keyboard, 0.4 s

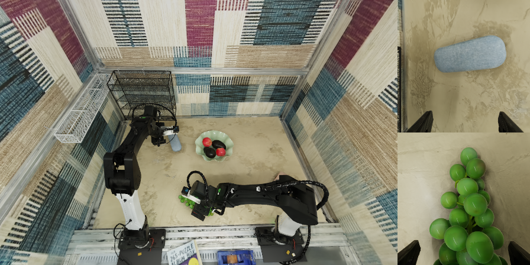R -3 846 248, -38 91 15, 37 0 93, 91. L -198 740 580, 19 89 41, 15 39 -91, 66. Camera 882, 0 77 63, 100 0 0

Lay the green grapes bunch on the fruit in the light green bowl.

R> d1 w1 x3 L> x1
